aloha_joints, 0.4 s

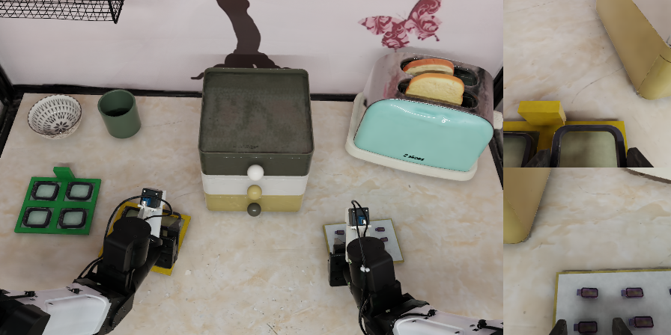R joints 24 93 27 29 15 11, 360 -192 41, 81 7 -58, 9 -100 1, 33. L joints -23 100 33 35 -8 -6, 394 158 50, 82 -21 -53, -24 -97 0, 49. Camera 5 0 867, 54 -1 -84, 1 -100 2
[-0.404, 1.753, 0.574, 0.616, -0.134, -0.104, 0.52, 0.418, 1.628, 0.465, 0.514, 0.269, 0.190, 0.35]

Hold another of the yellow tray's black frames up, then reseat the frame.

[-0.403, 1.764, 0.571, 0.624, -0.132, -0.101, 0.36, 0.416, 1.643, 0.466, 0.528, 0.266, 0.189, 0.35]
